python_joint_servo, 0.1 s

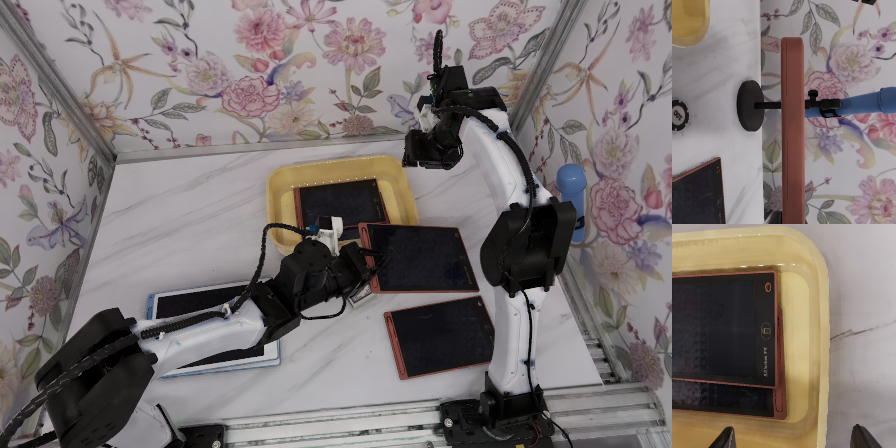R joints 6 124 126 -70 -11 7, 492 -224 185, 34 22 -91, 3 -97 -23, 50. L joints -55 95 52 28 7 -79, 264 -115 194, 45 -85 -27, -2 -31 95, 5. Camera -84 -14 847, 55 -3 -84, -8 -100 -2
right.servo_j([0.108, 2.172, 2.206, -1.228, -0.198, 0.128])
right.gripper.move(0.050)
left.servo_j([-0.963, 1.661, 0.907, 0.483, 0.122, -1.386])
left.gripper.move(0.005)

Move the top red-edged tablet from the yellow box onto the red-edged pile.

right.servo_j([0.107, 2.176, 2.211, -1.230, -0.203, 0.133])
left.servo_j([-1.088, 1.711, 0.839, 0.574, -0.036, -1.465])
left.gripper.move(0.000)
